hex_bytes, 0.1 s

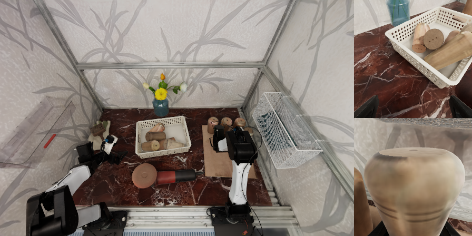R 409 799 498, 98 8 17, 18 -9 -98, 59. L -333 751 409, 53 48 70, 80 -1 -60, 95. Camera 878, -1 76 65, 100 1 0

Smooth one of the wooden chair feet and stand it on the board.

8078078057F67FF80BCD2800800800800800800000
